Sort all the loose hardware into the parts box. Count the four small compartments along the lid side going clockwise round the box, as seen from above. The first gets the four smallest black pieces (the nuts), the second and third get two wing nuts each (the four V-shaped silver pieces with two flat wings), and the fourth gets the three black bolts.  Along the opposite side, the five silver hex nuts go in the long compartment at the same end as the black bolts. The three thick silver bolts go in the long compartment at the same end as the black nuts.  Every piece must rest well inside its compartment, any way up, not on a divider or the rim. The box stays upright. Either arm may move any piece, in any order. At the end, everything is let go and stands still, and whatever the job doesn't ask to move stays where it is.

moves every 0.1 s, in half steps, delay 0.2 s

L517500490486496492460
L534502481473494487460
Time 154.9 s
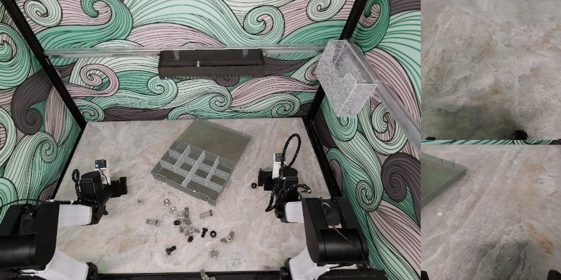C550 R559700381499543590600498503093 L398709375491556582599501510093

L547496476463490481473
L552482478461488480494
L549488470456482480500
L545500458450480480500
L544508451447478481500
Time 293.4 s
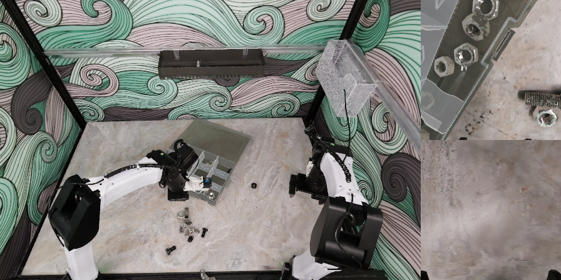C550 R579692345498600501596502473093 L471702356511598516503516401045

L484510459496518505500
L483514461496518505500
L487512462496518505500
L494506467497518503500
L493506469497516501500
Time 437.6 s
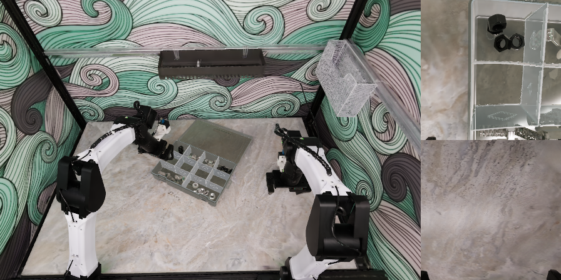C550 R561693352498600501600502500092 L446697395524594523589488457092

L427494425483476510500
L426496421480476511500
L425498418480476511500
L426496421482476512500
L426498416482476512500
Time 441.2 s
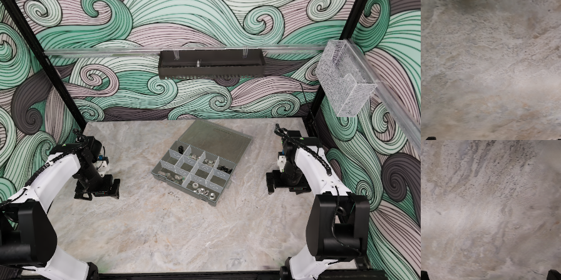C550 R561693352498600501600502500092 L402694346499600498600501503092

hold
hold
hold
hold
hold
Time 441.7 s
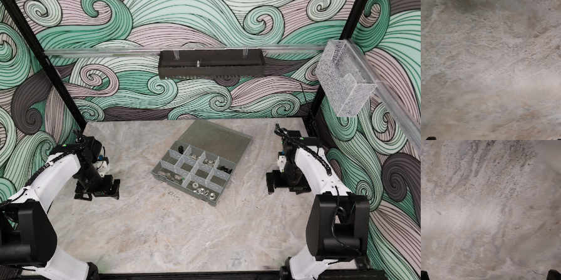C550 R561693352498600501600502500092 L402694346499600497600501503092

hold
hold
hold
hold
hold
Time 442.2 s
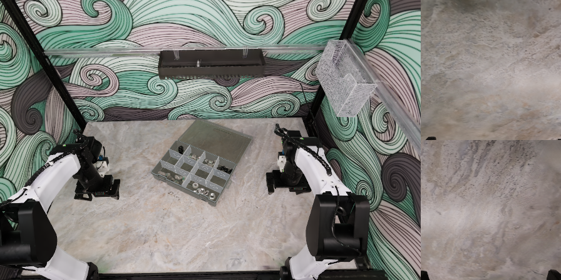C550 R561693352498600501600502500092 L402694345499600497600501503092

hold
hold
hold
hold
hold
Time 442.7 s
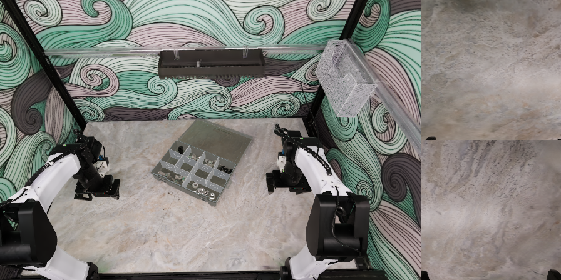C550 R561693352498600501600502500092 L402694345499600497600501503092

done
